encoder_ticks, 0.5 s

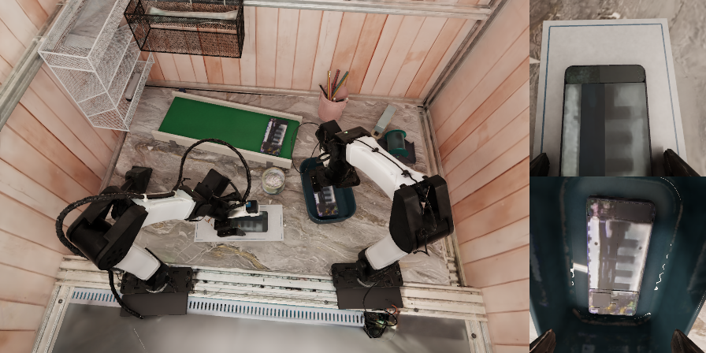R joints 20 90 65 -66 1 12, 247 -214 98, -2 -1 -100, 15 -99 0, 90. L joints -39 89 33 -10 28 48, 177 60 19, -2 -58 -81, -100 5 -1, 87. Camera -151 0 942, 46 -2 -89, -3 -100 0
2281,3070,2786,1299,2054,2181,90,1602,3056,2423,1930,2368,2597,87

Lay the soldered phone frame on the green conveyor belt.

2281,3070,2786,1299,2054,2181,90,1596,3062,2423,1940,2354,2582,86
